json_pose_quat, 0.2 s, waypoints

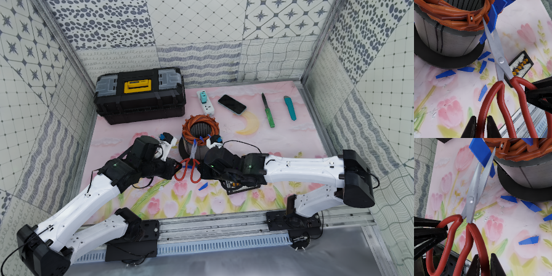R 167 30 183, 46 57 -68, 16 -80 -57, 9. L 181 112 182, 35 -61 -72, -50 -77 40, 10. Camera -192 20 930, 54 -2 -84, -7 -100 -2
{"right": {"position": [0.167, 0.030, 0.183], "rotation": [0.313, -0.916, -0.002, -0.252], "gripper": 0.009}, "left": {"position": [0.181, 0.112, 0.182], "rotation": [0.279, 0.905, -0.198, 0.253], "gripper": 0.010}}

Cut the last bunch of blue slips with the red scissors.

{"right": {"position": [0.168, -0.035, 0.174], "rotation": [0.358, -0.896, -0.192, -0.178], "gripper": 0.000}, "left": {"position": [0.165, 0.061, 0.172], "rotation": [0.263, 0.917, -0.120, 0.274], "gripper": 0.000}}
